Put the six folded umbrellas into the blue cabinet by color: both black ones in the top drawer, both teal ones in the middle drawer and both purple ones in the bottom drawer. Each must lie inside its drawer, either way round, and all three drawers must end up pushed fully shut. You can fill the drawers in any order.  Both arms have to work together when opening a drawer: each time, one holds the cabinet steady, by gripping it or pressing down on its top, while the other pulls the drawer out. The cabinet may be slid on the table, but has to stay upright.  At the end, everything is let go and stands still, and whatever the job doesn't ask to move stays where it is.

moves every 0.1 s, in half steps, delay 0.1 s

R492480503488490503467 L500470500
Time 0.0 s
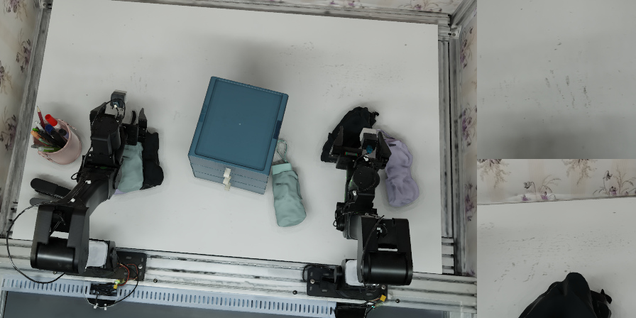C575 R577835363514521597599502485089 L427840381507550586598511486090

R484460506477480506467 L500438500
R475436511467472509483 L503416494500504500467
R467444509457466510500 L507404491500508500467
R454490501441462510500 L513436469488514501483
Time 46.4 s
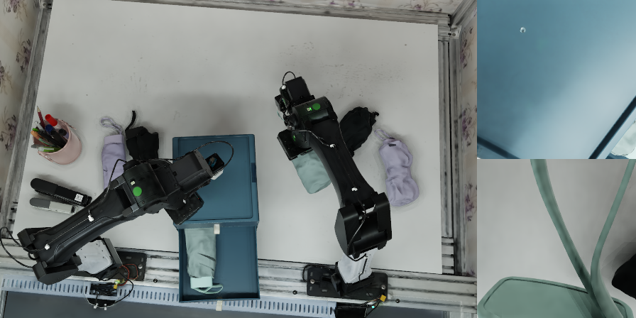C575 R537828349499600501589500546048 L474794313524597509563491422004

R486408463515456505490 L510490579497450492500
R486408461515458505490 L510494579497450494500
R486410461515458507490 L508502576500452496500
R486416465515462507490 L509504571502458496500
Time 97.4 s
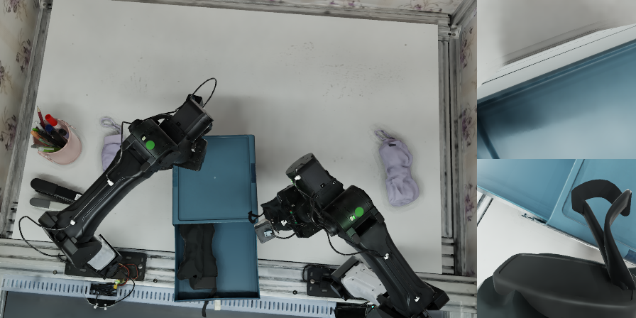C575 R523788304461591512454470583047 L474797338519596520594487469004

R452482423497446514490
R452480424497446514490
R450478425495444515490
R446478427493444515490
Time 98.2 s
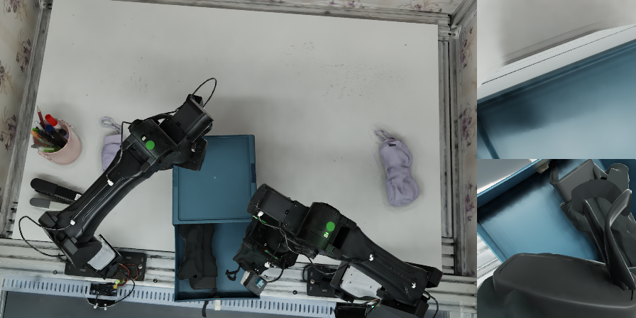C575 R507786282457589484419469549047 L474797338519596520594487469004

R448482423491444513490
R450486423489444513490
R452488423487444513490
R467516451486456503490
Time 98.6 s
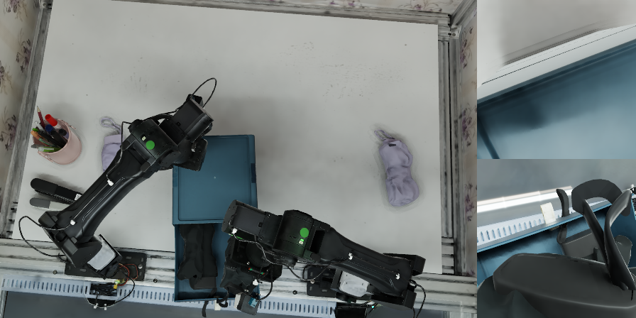C575 R498787271462587469408469524047 L474797338519596520594487469004

R484542478487466493490
R495538492489478491490
R502552500490480485490
R505562506488480481490
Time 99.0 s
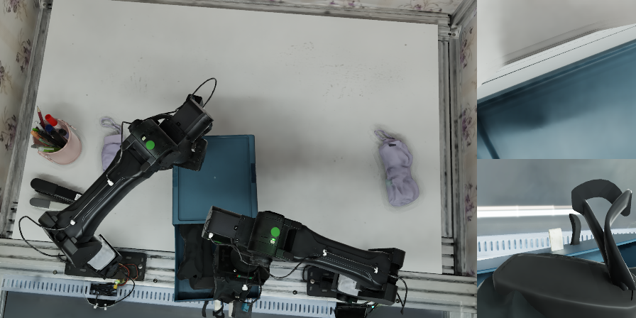C575 R495793269471588462404474513047 L474797338519596520594487469004

R508550501488484485490
R508544499488486485490
R509538505493490487490
R508532521501492490490
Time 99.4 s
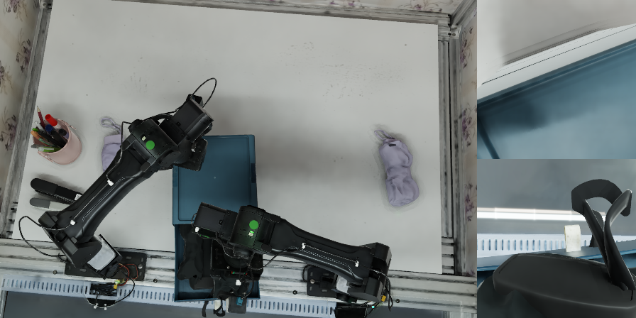C575 R494801270481589458402482507047 L474797338519596520594487469004

R510530535507494491490
R509524549513494493490 L498518500
R511524553516494494490 L498536500
R512530537525494489490 L500538502
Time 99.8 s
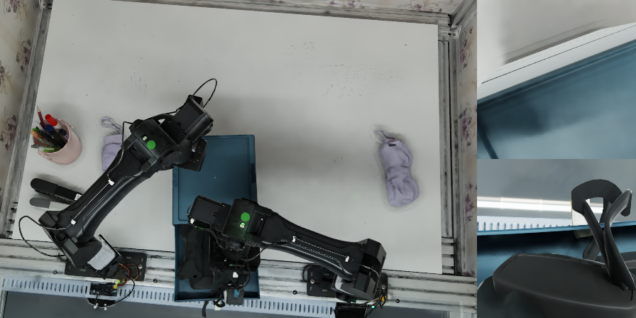C575 R494806275485591461401486505047 L474800338518597518595488469004

R510534521535494486490 L505522506507500493500
R511528513529494487490 L509500509509500489500
R509526509529496487490 L509508509507500493500
R511524511529500487490 L509514507
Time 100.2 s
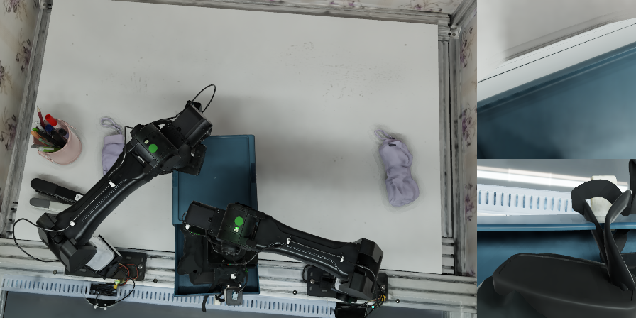C575 R494810278491596473401490499047 L473804337518597519595488470004

R513526511529502485490 L509520507
R513518509521502488490 L509520507
R513514509519504490490 L509524507
R513516509521502490490 L509528507
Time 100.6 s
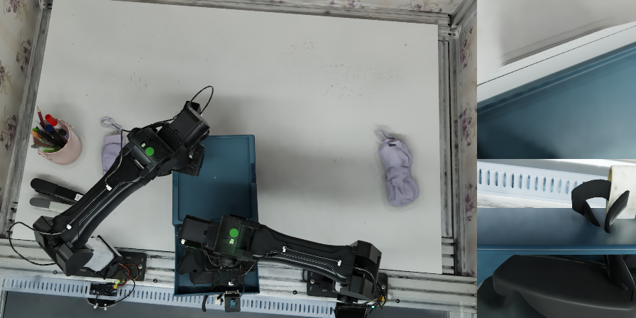C575 R494813279495599485400494497047 L473804337521596521594486469004

R513520507523502488490 L509534505
R513520507523502488490 L509538507
R513514507517502488490 L509540507
R515512507511502491490 L507540505494500505500
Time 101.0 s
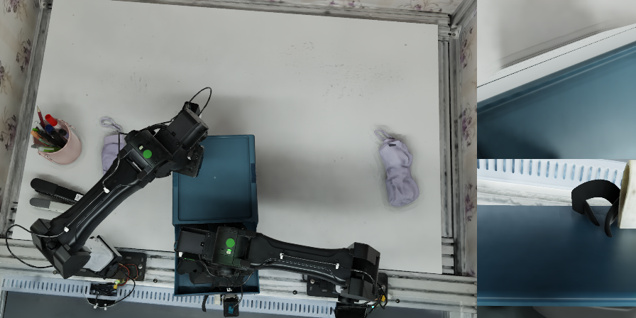C575 R494816279498600495400498496047 L473804337522595523594485469004

R515508507507502491490 L507540505493500507500
R515506505503502492490 L507540505493500507500
R514504503503502492490 L507540505493500509500
R514504503501502492490 L507540505493500509500
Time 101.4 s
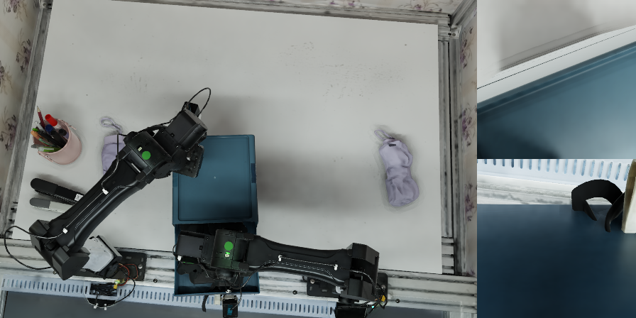C575 R494817279498600498400498497047 L473804337523594523594485469004

R514502503501500494490 L507540505493500509500
R514502501501500494490 L507540505493500509500
R514502501 L507540505493500509500
R510500501 L507540505491500509500
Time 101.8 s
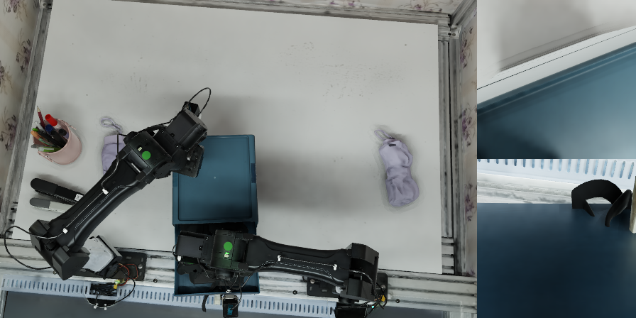C575 R495817279500600498400500497047 L473804337523594524594485469004

R506500501 L507540505491500509500
L507540505491500509500
L507540505491500509500
L507540505493500509500
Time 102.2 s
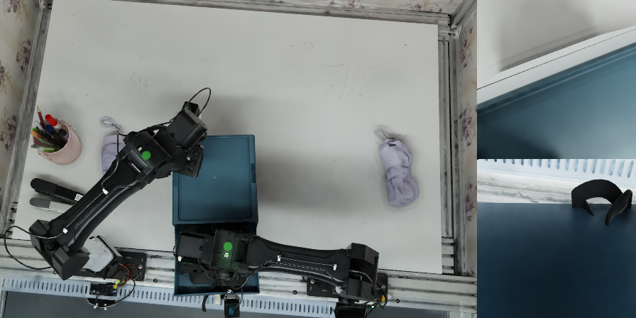C575 R496817279502600499400502497047 L473804338523594524594484469004

L507540505493500509500
R500498500500500500516 L507540505491500509500
R500498500500500500516 L506540503491500509500
R500498500500500500514 L506540503491500509500
L506540503491500509500
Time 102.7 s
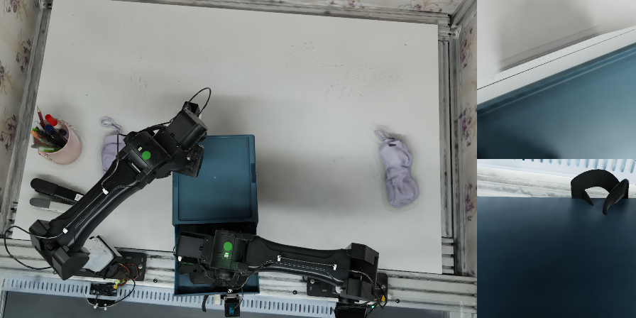C575 R496817280502600500400502497062 L473804338523594524594484469004

R498498496 L506540503491500509500
R498498496 L504540504491500509500
R498498496 L506540503491500509500
R498498496 L506540503491500509500
R497468494499500510500 L505540506491500509500
R495436490500500518500 L505540506491500509500
R495410488501500526500 L505540506493500509500
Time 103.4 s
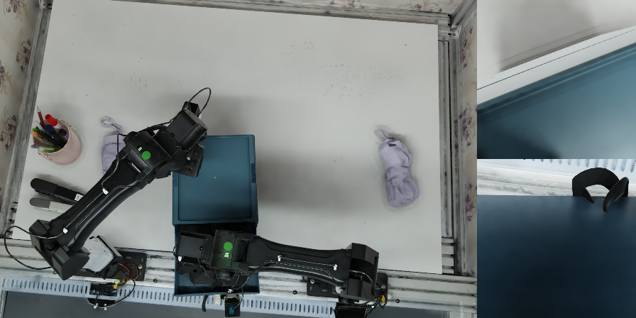C575 R496816280501600501400501497062 L473804338523594524594484469004

R501396486501500530500 L505540506493500509500
R496426458498500520500 L505540506491500509500
R487460433493500511500 L504540504491500509500
R479490414490498501500 L506540503491500509500
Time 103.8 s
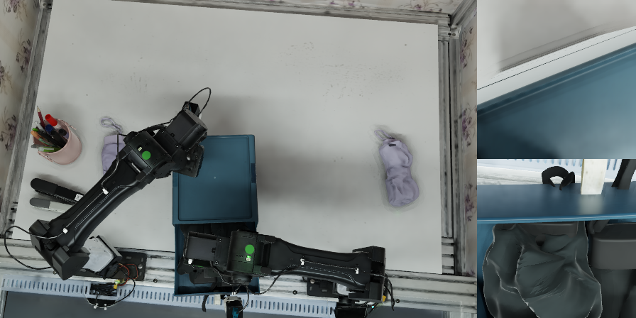C575 R494801277486599502401486496062 L473804338523594524594484469004

R483502433492502497500 L504540504491500509500
R477514436493506495494 L504540504491500509500
R475524434493506493494 L504540504491500509500
R470528421493504491500 L504540504493500509500
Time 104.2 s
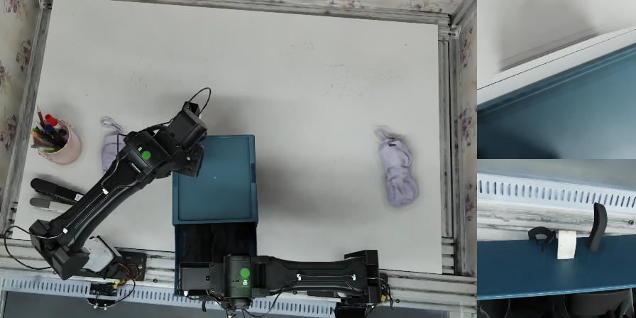C575 R491801266486599499401486495058 L473804338523594524594484469004

R474522444495504494500 L504540504491500509500
R481542470499506488500 L504540504491500509500
R489564489504506483500 L504540504491500509500
R491584493508504477500 L504540504491500509500
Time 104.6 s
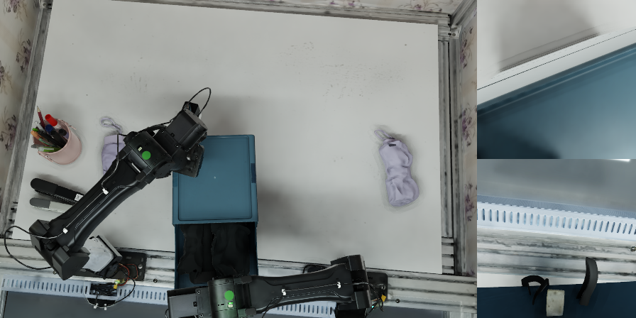C575 R489805257492600498400492495056 L473804338524594524594484469004

R489572527520504482500 L504540504491500509500
R484546560531502493500 L504540504493500509500
R485520574534502501500 L505540506493500509500
R487514590540500502500 L504540504491500509500
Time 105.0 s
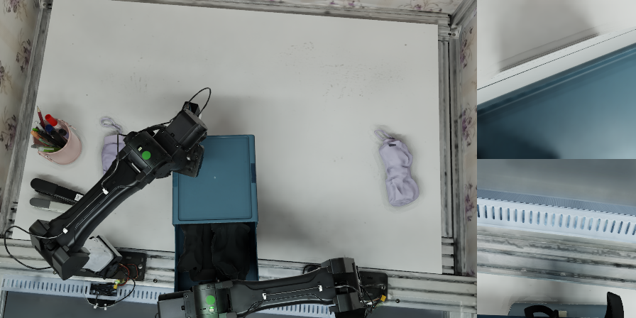C575 R489814259502600504400502497056 L473804338524594524594484469004

R487510604544498501500 L504540504491500509500
R488510602542498502500 L504540504491500509500
R489508606544496501500 L504540504491500509500
R489506608545496503500 L504540504491500509500
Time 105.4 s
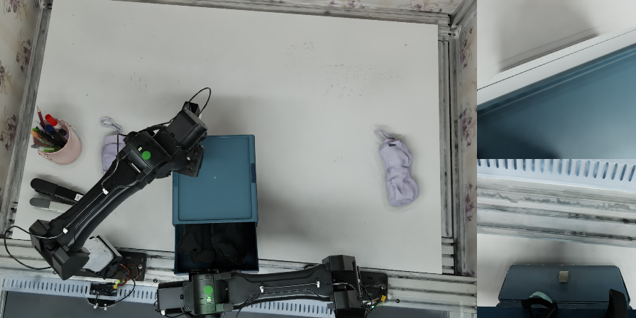C575 R488815271503598521400503499056 L473804338524594524594484469004

R488500602543496504500 L504540504491500509500
R488496600537496504500 L504540504491500509500
R489490592531496505500 L504540504491500509500
R490490583525494506500 L504540504491500509500
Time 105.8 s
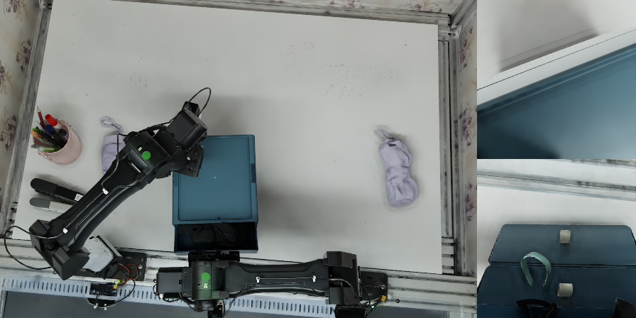C575 R488817284504593536400504499056 L473804338524594524594484469004

R490490561521494506500 L504540504493500509500
R491490551517494506500 L504540504493500509500
R493490545515494507500 L504540504491500509500
R495490547513496505500 L504540504491500509500
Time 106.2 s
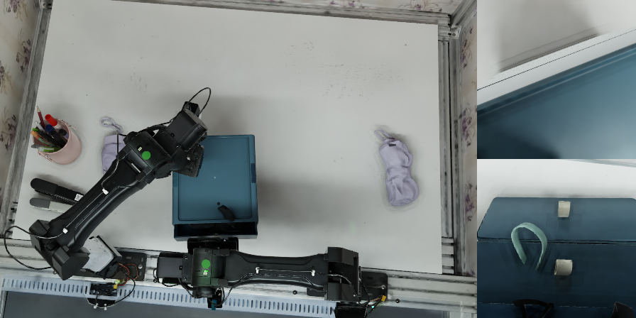C575 R487817292503591541400504498056 L473804338524594524594484469004

R495488545515498505500 L504540504491500509500
R494488543515498505500 L504540504491500509500
R494488539515496505500 L504540504491500509500
R496490541513496505500 L504540504491500509500
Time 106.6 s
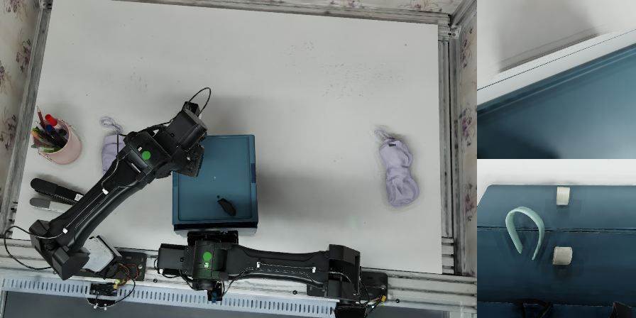C575 R487817295503591542400504498056 L473804338524594524594484469004

R496490541513498505500 L504540504491500509500
R496490535513498505500 L504540504491500509500
R497490526513498505500 L504540504491500509500
R496490522510498503500 L504540504491500509500
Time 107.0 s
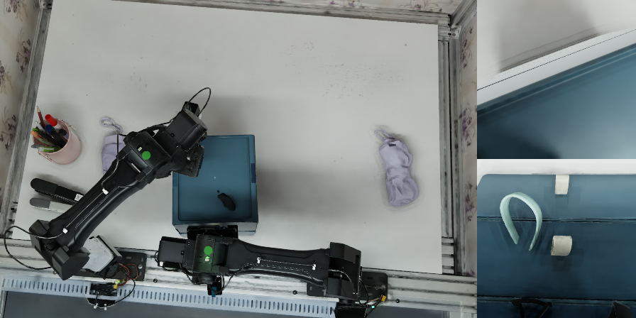C575 R487817298502590543400503498056 L473804338524594524594484469004

R498490520510498503500 L504540504491500509500
R498490518510498503500 L505540506491500509500
R498490518510498503500 L505540506491500509500
R498490518508498503500 L504540504491500509500
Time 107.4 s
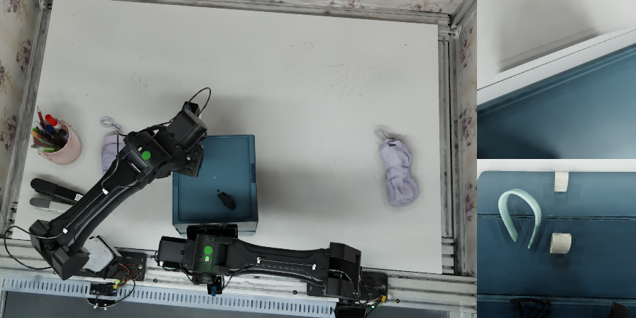C575 R487817299502590544400503498056 L473804338524594524594484469004

R498492516508498503500 L504540504491500509500
R498492516508500503500 L505540506491500509500
R498492516508500501500 L504540504491500509500
R498492516508500501500 L504540504491500509500
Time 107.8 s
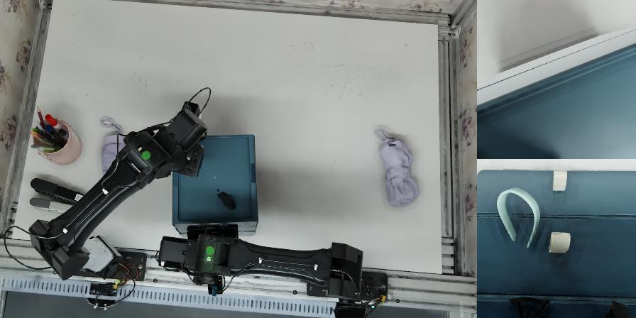C575 R487817299501590544400502497056 L473804338524594524594484469004

R498492516508500501500 L504540504493500509500
R501498486508500501500 L505540506493500509500
R501502456508500501500 L504540504491500509500
R502506438508500501500 L504540504491500509500
R504536439504502502500 L504540504491500509500
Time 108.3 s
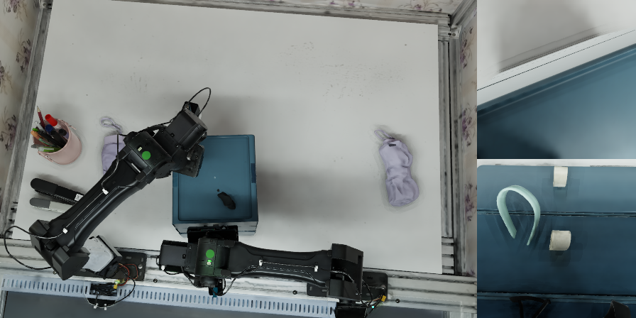C575 R486816298500588548400502496056 L473804338524594524594484469004

R507568453500506500500 L504540504491500509500
R509582469500508500500 L504540504491500509500
R498588476500506504500 L504540504491500509500
R490590477501504508500 L504540504491500509500
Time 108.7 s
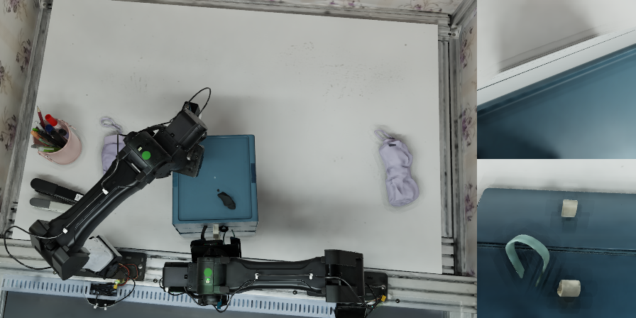C575 R488825293502585553400505496056 L473804338524594524594484469004

R488590477501504508500 L504540504491500509500
R486594479501502506500 L504540504491500509500
R484600482501502506500 L504540504491500509500
R488606481500502502500 L504540504491500509500
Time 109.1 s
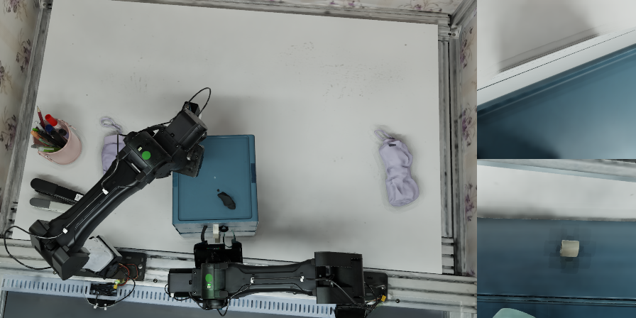C575 R489838294500582557400503497056 L473804338524594524594484469004

R489600489 L504540504491500509500
R488588497498502502500 L504540504491500509500
R489562507 L504540504491500509500
R491544513 L504540504491500509500
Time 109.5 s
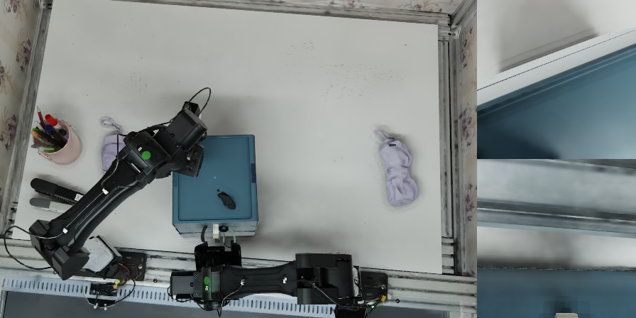C575 R488849295500580560400502497056 L473804338524594524594484469004

R495530513494500499500 L504540504491500509500
R499526506494500497500 L504540504491500509500
R504526498491498495500 L504540504491500509500
R504526498491498493500 L504540504491500509500
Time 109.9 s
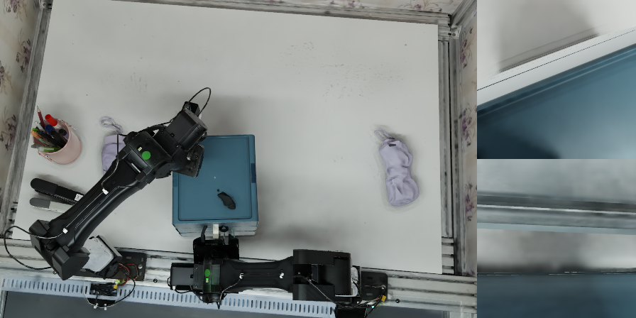C575 R486850299498580561400499498056 L473804338524594524594484469004

R506526501491498493500 L504540504491500509500
R505524506491500493500 L504540504491500509500
R507524505493500495460 L504540504491500509500
R507522505495502494460 L504540504491500509500
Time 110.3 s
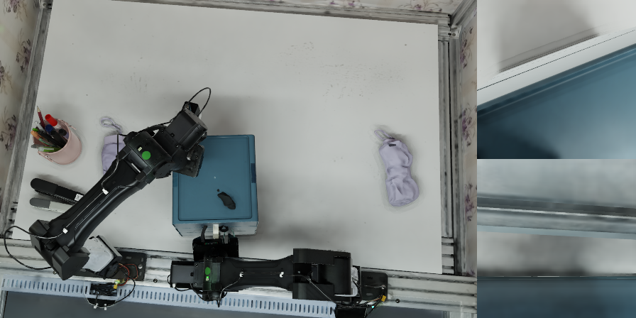C575 R487851299498581558400501496037 L473804338524594524594484469004

R504518504498502496463 L504540504491500509500
R498514504500502498483 L502540504491500511500
R500514504500502498488 L502540502491500511500
R500514504500502498488 L502540502491500511500
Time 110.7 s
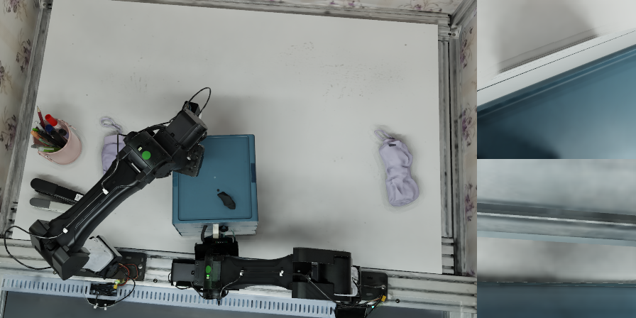C575 R487852299499582558400501496013 L473804338524594524594484469004

R500514504500502498488 L504540502491500509500
R502514504 L504540502491500509500
R502514504 L504540502491500509500
R503514474 L504540502491500509500
R504514443 L504540502491500509500
R504514437 L504540502491500509500
R505514415497498494490 L504540502491500509500
R504514403497498492490 L504540502491500509500
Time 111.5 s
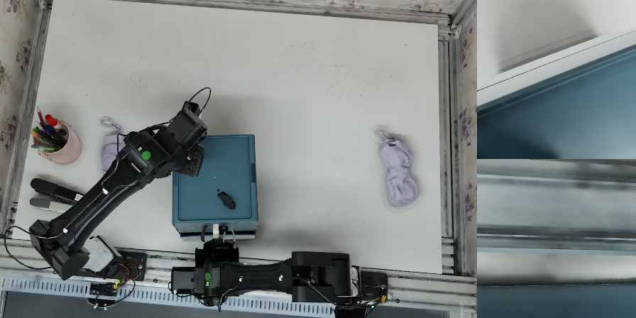C575 R487852294498581559400498499013 L473804338524594524594484469004

R505514411495498490490 L504540502491500509500
R505512407495498492490 L504540502491500509500
R506512403495496492490 L504540502491500509500
R505514411495496492490 L504540502491500509500
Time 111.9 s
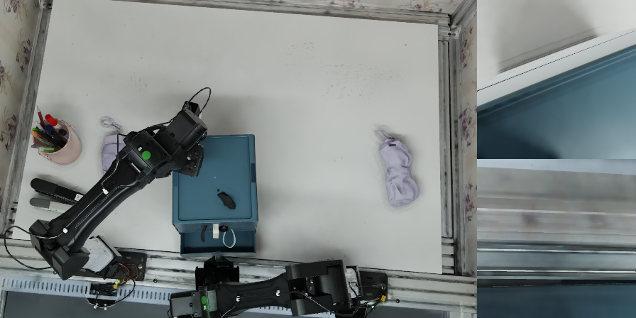C575 R487852284498580559400498500013 L473804338524594524594484469004

R507514407495496492490 L504540502491500509500
R505512409495496492490 L504540502491500509500
R505512409495496490490 L504540502491500509500
R505512429495496490490 L504540502491500509500
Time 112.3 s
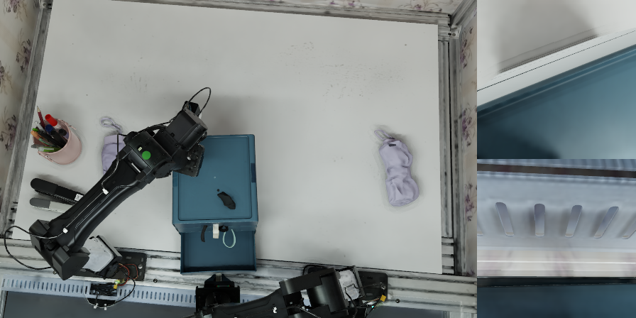C575 R488852273498580559400498500013 L473804338524594524594484469004

R504512439495496492490 L502540502491500509500
R504514443495496492490 L504540502491500509500
R504512441495496492490 L502540502491500509500
R504514443495496492490 L502540502491500511500
